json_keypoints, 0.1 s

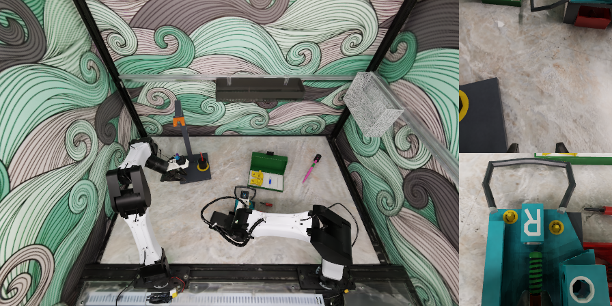R 214 -1 78, 63 -13 -76, -18 -98 2, 9. L 370 258 127, -2 -74 -67, -100 4 -1, 29. Camera -123 49 879, 64 1 -77, 0 -100 0
{"right": {"points": [137.5, 14.8, 169.8, 216.4, 13.3, 78.2, 211.0, -15.4, 78.7]}, "left": {"points": [373.0, 346.8, 207.7, 345.8, 259.2, 126.5, 394.8, 257.1, 127.2]}}

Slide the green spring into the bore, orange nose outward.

{"right": {"points": [139.8, 15.6, 168.7, 217.6, 11.2, 76.8, 214.0, -8.5, 76.9]}, "left": {"points": [373.2, 346.8, 207.5, 345.5, 259.2, 126.4, 395.2, 257.0, 127.0]}}
